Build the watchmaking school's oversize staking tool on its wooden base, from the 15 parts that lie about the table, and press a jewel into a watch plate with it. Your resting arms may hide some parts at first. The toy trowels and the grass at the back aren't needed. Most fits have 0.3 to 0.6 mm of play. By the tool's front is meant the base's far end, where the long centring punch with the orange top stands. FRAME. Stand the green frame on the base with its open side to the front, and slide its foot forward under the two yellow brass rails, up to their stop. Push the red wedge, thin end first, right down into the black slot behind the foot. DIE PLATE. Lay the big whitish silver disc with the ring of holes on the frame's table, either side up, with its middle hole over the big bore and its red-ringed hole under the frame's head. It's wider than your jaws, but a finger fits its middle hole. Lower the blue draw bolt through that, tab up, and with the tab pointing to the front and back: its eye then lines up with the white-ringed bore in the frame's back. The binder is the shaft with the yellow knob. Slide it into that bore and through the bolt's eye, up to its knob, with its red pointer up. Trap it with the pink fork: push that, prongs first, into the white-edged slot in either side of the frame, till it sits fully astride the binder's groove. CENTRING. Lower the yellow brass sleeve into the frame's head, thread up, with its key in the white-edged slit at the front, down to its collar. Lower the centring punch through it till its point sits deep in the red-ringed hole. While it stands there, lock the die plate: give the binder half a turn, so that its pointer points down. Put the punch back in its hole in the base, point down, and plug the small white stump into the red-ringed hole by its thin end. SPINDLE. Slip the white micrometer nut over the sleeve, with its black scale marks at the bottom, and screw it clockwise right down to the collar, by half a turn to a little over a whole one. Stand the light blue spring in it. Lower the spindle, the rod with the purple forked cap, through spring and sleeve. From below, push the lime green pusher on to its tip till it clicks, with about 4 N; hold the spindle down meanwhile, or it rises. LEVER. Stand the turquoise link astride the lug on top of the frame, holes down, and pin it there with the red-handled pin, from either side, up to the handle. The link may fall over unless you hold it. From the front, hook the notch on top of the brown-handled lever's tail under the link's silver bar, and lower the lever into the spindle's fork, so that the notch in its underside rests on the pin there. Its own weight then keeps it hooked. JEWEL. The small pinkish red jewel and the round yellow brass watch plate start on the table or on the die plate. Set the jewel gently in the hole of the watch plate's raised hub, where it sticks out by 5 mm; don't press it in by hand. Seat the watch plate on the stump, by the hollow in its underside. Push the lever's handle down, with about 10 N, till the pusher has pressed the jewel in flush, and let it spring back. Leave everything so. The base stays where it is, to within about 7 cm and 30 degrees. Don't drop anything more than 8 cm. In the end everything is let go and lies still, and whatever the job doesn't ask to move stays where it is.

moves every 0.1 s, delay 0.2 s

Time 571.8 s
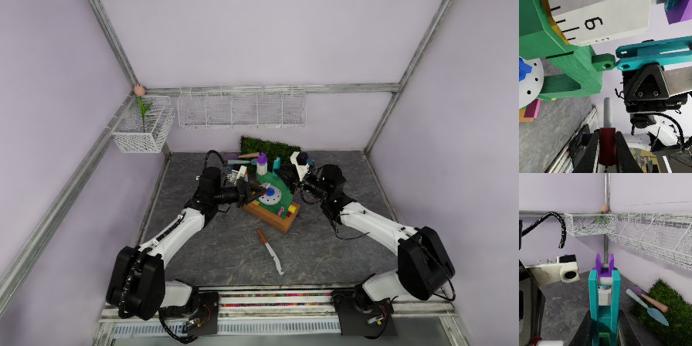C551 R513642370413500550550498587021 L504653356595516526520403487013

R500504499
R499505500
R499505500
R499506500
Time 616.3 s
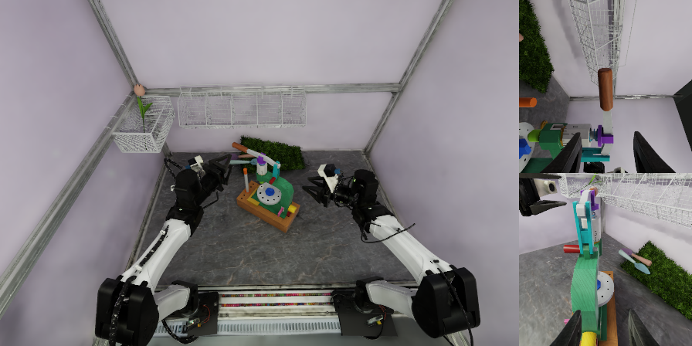C551 R542657363416527547549498587041 L473636377551501586503400499045

R517533510496496490500 L502498496
R517532511496496490500 L502497496
R516533511496496490500 L502497496
R517534511496495490500 L501497497
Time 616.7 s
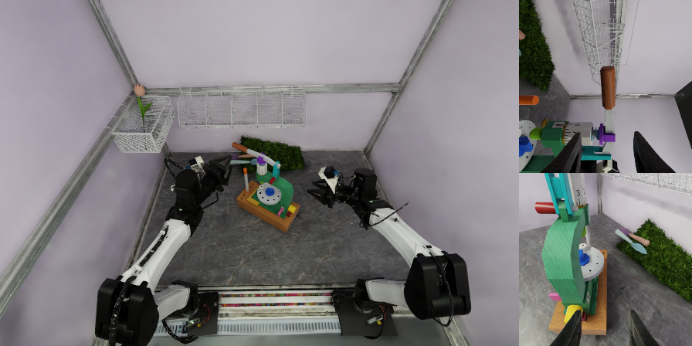C551 R549668368420539545549499587041 L474636377552501585503400500045

R516532510496495491500 L501497498
R517533510495496491500
R517534510495496491500
R517533511495496491500
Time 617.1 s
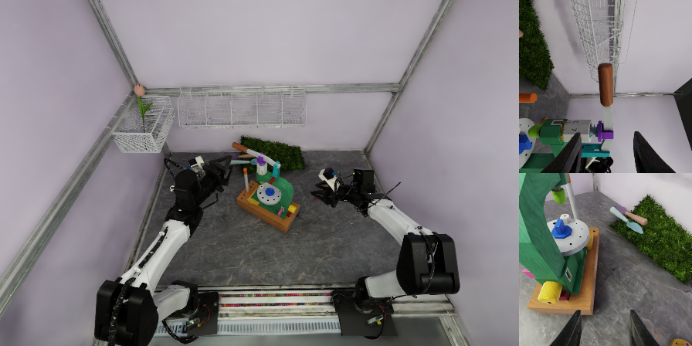C551 R554679373423549542547499588041 L474635376553501585502400499045

R519536512495497490500
R520537512494497489500
R519535511494498489500
R519535511494498490500
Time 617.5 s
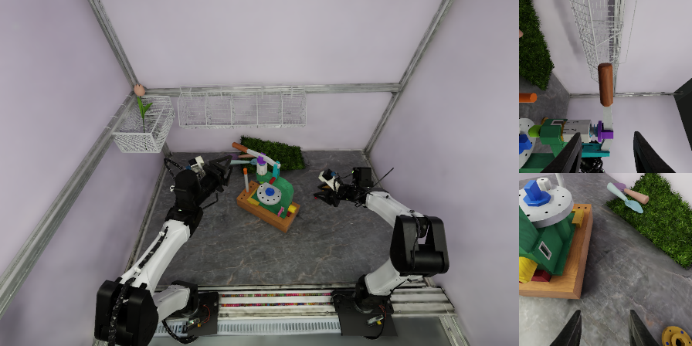C551 R559688377427556538546499589041 L474635376553501585502400499045

R518533510494498491500
R517531509494498492500
R513524506495498493500
R510520504496498495500
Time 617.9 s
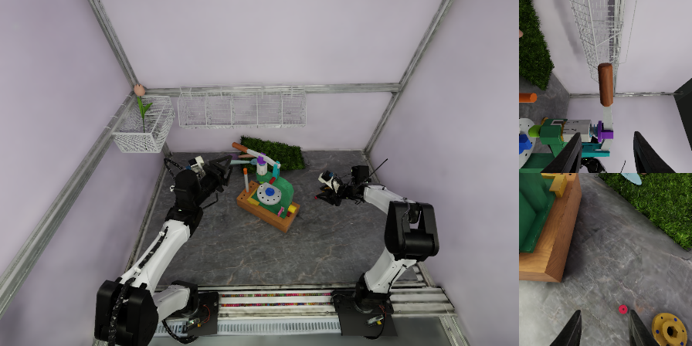C551 R565698382433565535545499589041 L474635376553501585502400499045

R508516503496498496500
R508516503496499497500
R507515502496499498500
R506514501496499498500
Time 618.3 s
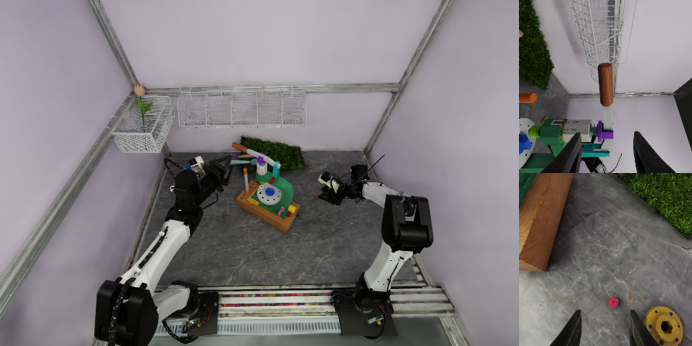C551 R567702385436569534545498589041 L474635376553501585502400499045

R505512501496499499500
R504511501496499499500
R504511501496499500500
R504510500496499500500
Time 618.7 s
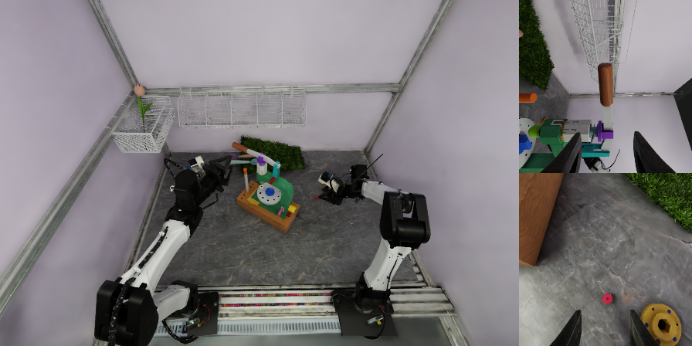C551 R569705386437570533545498590041 L474635376553501585502400499045

R503508499496500500500
R502506497496500501500
R501505497497499501500
R500505497497499501500
